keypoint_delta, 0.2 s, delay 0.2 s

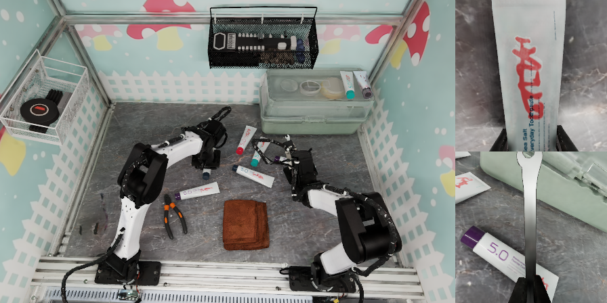R 258 881 548, 13 56 82, 89 -44 16, 8. L -80 949 570, 0 98 19, 100 2 -6, 32. Camera 970, 0 83 56, 100 0 0

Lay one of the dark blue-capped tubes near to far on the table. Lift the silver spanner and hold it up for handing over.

R474492495482454526463455526 L508517504490496518508497512
